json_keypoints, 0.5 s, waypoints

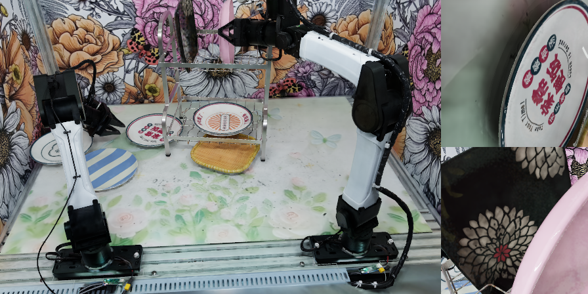R 418 -24 405, 66 73 -18, 68 -68 -27, 24. L 501 329 55, 32 -67 -67, 21 -64 74, 26. Camera -556 42 763, 79 -4 -61, -6 -100 -1
{"right": {"points": [338.9, -111.3, 426.8, 403.0, -8.8, 410.8, 432.7, -38.4, 399.1]}, "left": {"points": [461.7, 409.4, 134.5, 505.5, 314.3, 71.6, 495.8, 343.4, 37.5]}}

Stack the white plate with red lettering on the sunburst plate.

{"right": {"points": [304.8, -146.7, 435.4, 368.0, -43.9, 417.8, 397.9, -73.6, 406.0]}, "left": {"points": [472.4, 373.4, 89.5, 508.8, 284.8, 16.6, 503.8, 297.2, 1.7]}}
